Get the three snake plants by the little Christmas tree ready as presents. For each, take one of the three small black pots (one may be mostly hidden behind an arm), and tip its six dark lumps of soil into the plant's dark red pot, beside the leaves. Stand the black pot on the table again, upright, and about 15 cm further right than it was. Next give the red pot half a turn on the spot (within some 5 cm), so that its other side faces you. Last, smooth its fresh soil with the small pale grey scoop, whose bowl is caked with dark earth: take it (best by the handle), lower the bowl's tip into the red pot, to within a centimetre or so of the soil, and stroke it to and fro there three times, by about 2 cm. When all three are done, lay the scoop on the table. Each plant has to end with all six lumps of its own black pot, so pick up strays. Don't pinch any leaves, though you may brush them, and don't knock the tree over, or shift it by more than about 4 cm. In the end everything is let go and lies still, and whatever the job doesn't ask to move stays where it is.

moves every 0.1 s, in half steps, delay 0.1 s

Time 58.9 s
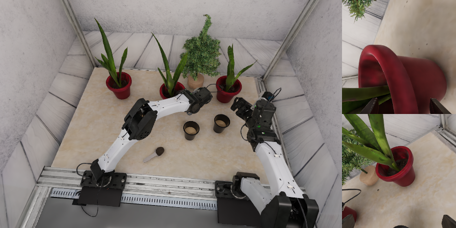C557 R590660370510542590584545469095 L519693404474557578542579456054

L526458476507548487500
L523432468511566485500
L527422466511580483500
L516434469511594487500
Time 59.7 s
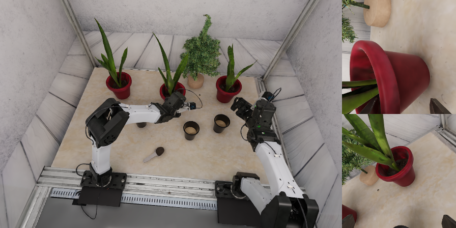C557 R590660370510542590584545469095 L509691394533563570502574433054

L488470477511612491500
L488474479511612489500
L488480481509610489500
L493488491509600489500
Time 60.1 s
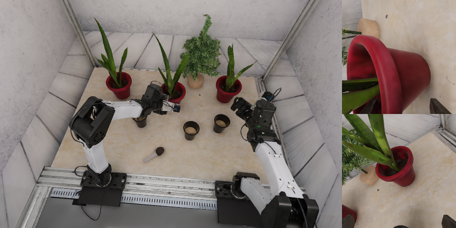C557 R590660370510542590584545469095 L502691396558562552479574436054

L500496500507592491500
L509504509507568493500
L509508509506548496500
L509504493504532496500
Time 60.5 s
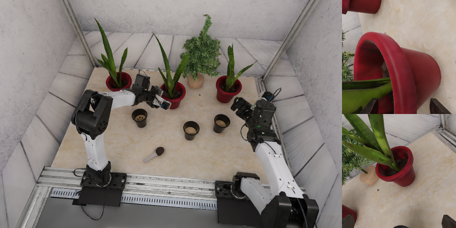C557 R590660370510542590584545469095 L500691402573560534462576447054

L509498487504522496500
L507496485504516496500
L505496488502512494500
L503496490502510494500
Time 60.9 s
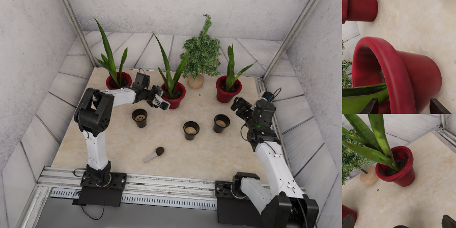C557 R590660370510542590584545469095 L501691401575559530459576450054

L503496490502508494500
L501498492500506496500
L502498494
L500500496
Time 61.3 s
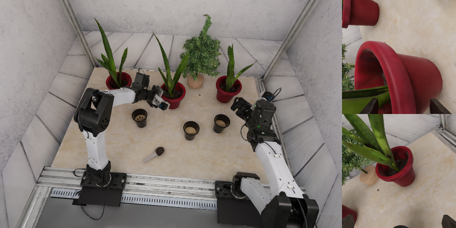C557 R590660370510542590584545469095 L501690401577558528459577452054

hold
hold
hold
hold
